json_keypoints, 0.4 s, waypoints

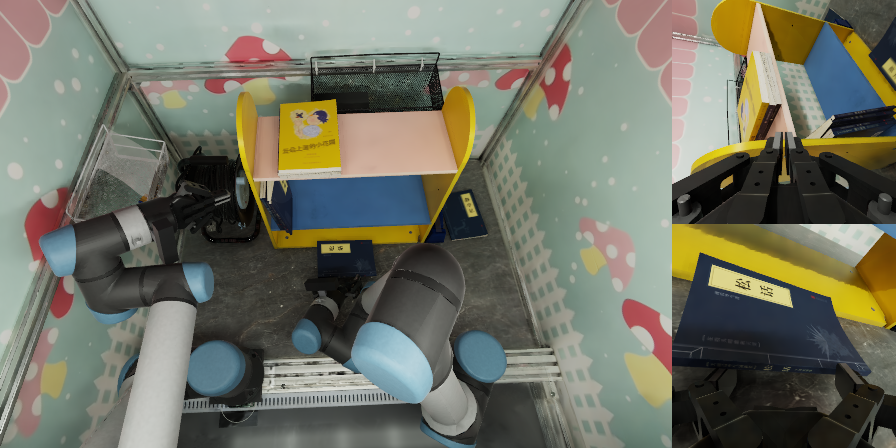R 264 -9 39, 72 -38 -57, -14 -90 42, 85. L 308 266 453, 57 -75 -34, -32 18 -93, 4. Camera -103 46 1075, 48 -3 -88, -4 -100 1
{"right": {"points": [177.4, 37.1, 108.1, 271.7, 38.1, 17.3, 256.7, -55.9, 61.2]}, "left": {"points": [239.5, 355.1, 494.4, 304.2, 267.8, 442.2, 311.9, 263.4, 464.6]}}

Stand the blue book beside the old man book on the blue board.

{"right": {"points": [183.9, 27.5, 118.8, 265.8, 27.3, 20.2, 295.3, -26.8, 86.0]}}
